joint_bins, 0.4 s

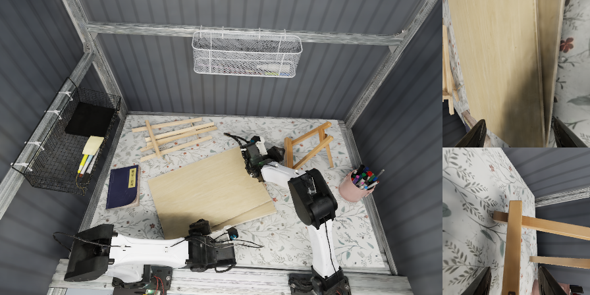R joints 30 127 82 -9 66 -20, 490 -196 78, 65 -68 -35, 0 -46 89, 45. L joints -81 79 45 -51 -42 -6, 146 101 88, 66 4 -75, -71 -28 -65, 60. Camera -91 33 953, 57 2 -82, 5 -100 1

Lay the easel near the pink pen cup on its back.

127 129 127 132 128 126 130 128 128 128 128 128 128 167
